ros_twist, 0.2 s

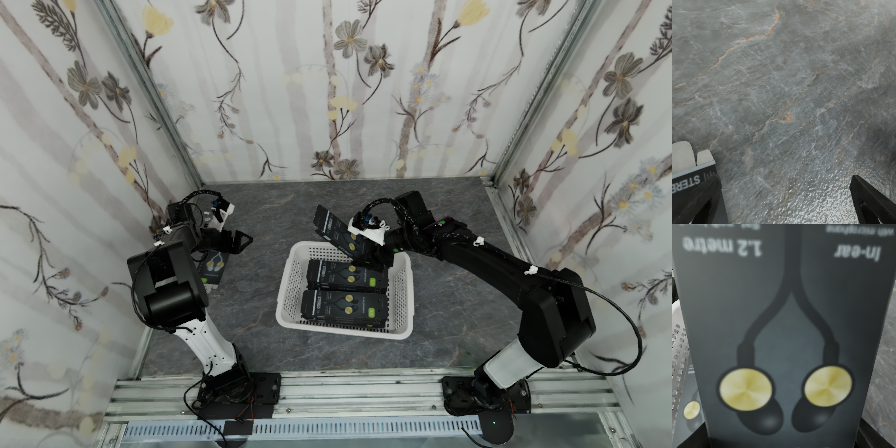R 294 6 191, 13 78 -61, 98 -18 -2, 70. L 403 376 93, 56 -46 -69, -40 -88 26, 94. Camera -155 44 883, 61 3 -79, 2 -100 -2

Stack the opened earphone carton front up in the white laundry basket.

right_twist: {linear: {x: -0.016, y: -0.012, z: -0.037}, angular: {x: -0.58, y: 0.07, z: 0.04}}
right_gripper: {position: 0.060}
left_twist: {linear: {x: -0.002, y: 0.113, z: -0.061}, angular: {x: 0.37, y: 0.55, z: 0.19}}
left_gripper: {position: 0.095}
